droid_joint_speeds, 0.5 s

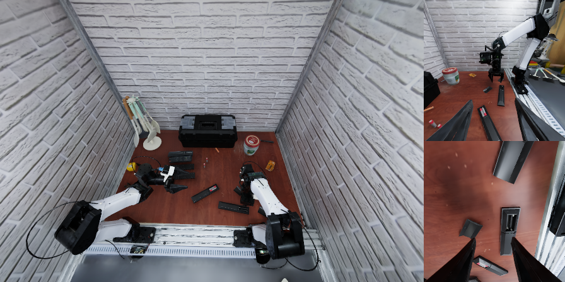R joints 10 72 44 -62 -1 108, 183 -275 72, -1 1 -100, -98 18 1, 59. L joints -24 72 27 44 65 1, 205 38 243, 0 -100 -1, -100 0 1, 70. Camera -112 -102 932, 63 2 -77, 3 -100 -1

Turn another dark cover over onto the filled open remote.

[-0.77, -0.19, -0.16, 0.00, 0.08, -0.32, 0.36, 0.00, 0.00, 0.00, -0.01, 0.00, 0.00, 0.25]
